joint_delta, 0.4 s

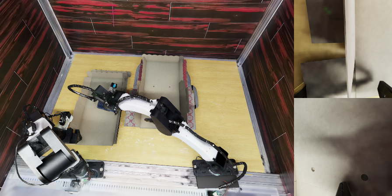R joints 60 152 130 -34 11 68, 344 233 19, 44 39 -81, -8 -88 -47, 0. L joints 42 69 30 -48 14 46, 149 382 28, 19 -17 -97, -9 -98 15, 89. Camera -173 2 889, 54 0 -84, -2 -100 -1

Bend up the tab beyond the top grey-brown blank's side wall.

R498506499495487496500 L429394567343506418500
